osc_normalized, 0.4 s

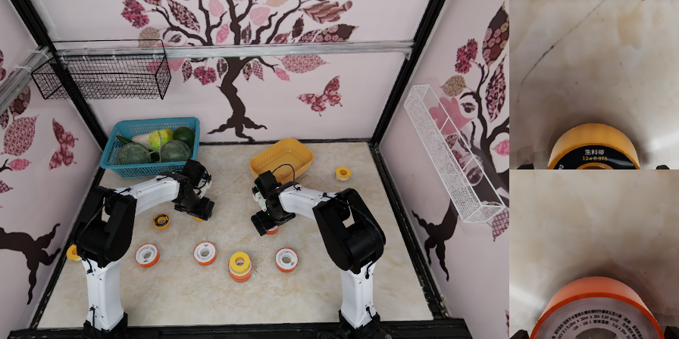R 348 -109 22, 21 12 -97, 50 -87 0, 85. L 400 137 21, 22 -9 -97, -38 -92 0, 71. Camera -131 -61 875, 64 0 -76, -2 -100 -2

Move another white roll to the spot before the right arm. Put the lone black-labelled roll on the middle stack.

[-0.005, -0.004, -0.012, 0.002, 0.003, 0.010, -0.81, 0.000, 0.001, 0.003, 0.004, -0.004, 0.000, -0.48]
